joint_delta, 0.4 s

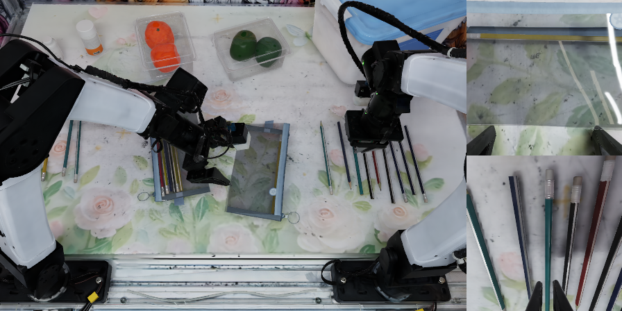R joints 4 95 55 -50 0 5, 269 -290 40, 1 -1 -100, -3 -100 1, 11. L joints -36 112 54 -8 39 54, 245 -9 14, -11 -68 -72, -99 16 0, 90. Camera -119 -8 704, 48 -2 -88, 0 -100 2

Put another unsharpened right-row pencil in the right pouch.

R492515483544496500505 L500500500500500500501
